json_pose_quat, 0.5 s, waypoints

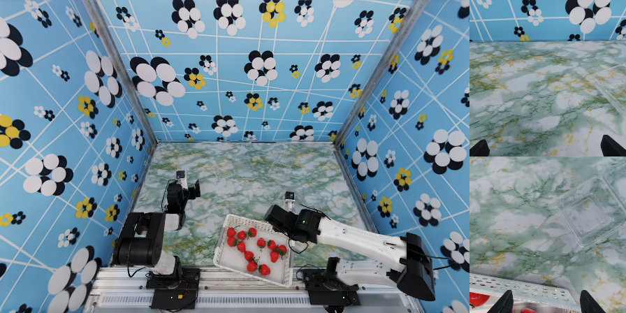R 192 -131 133, 53 -5 -85, -10 -99 0, 57. L 387 296 101, 93 -3 -36, -2 -100 4, 93. Camera -108 68 900, 64 0 -77, 1 -100 0
{"right": {"position": [0.192, -0.131, 0.133], "rotation": [0.012, 0.960, -0.051, 0.276], "gripper": 0.057}, "left": {"position": [0.387, 0.296, 0.101], "rotation": [0.020, 0.823, 0.004, 0.567], "gripper": 0.093}}

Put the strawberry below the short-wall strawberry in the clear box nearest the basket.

{"right": {"position": [0.067, -0.079, 0.100], "rotation": [0.075, 0.986, -0.129, 0.077], "gripper": 0.056}}
